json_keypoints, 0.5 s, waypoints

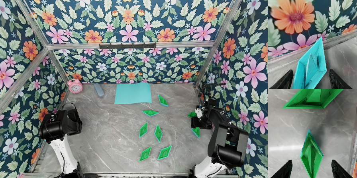R 308 -409 63, 14 0 -99, -6 -100 -1, 68. L 374 535 24, 37 85 -38, 91 -42 -3, 66. Camera -85 -24 910, 65 4 -76, 2 -100 -3
{"right": {"points": [291.8, -408.6, 182.0, 310.8, -364.7, 63.4, 305.3, -452.9, 62.8]}, "left": {"points": [329.1, 433.8, 69.5, 413.3, 517.6, 23.0, 334.9, 553.4, 25.8]}}

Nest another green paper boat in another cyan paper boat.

{"right": {"points": [298.0, -394.7, 211.1, 357.1, -374.0, 99.5, 316.0, -453.3, 98.7]}, "left": {"points": [330.0, 434.2, 73.7, 414.4, 520.3, 32.5, 335.8, 554.5, 32.2]}}
